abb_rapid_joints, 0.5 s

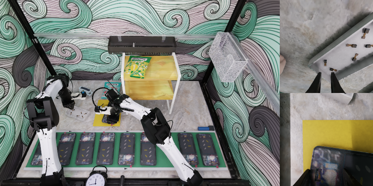R joints 43 147 125 -47 -17 -43, 390 125 27, 8 45 -89, 100 -2 7, 60. L joints 11 140 122 -74 0 72, 463 381 45, -1 0 -100, -89 -46 1, 17. Camera -130 -60 887, 65 -1 -76, 0 -100 1
T_ROB_R: MoveAbsJ [43.4,146.9,124.9,-46.6,-16.7,-43.3], vmax, fine, tool0;
T_ROB_R: g_MoveTo 59.9;
T_ROB_L: MoveAbsJ [10.6,139.8,122.4,-73.6,-0.1,71.7], vmax, fine, tool0;
T_ROB_L: g_MoveTo 16.7;

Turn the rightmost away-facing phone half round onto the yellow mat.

T_ROB_R: MoveAbsJ [43.4,147.4,124.2,-45.7,-16.6,-43.0], vmax, fine, tool0;
T_ROB_R: g_MoveTo 18.8;
T_ROB_L: g_MoveTo 16.4;
